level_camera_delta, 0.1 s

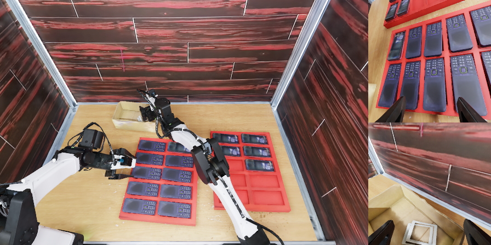R -177 739 720, -54 23 81, 83 0 55, 88. L -215 754 391, 74 66 15, -9 32 -94, 65. Camera 879, -1 77 63, 100 1 0

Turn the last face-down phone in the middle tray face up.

R558464456493504495501 L502501503498500500499
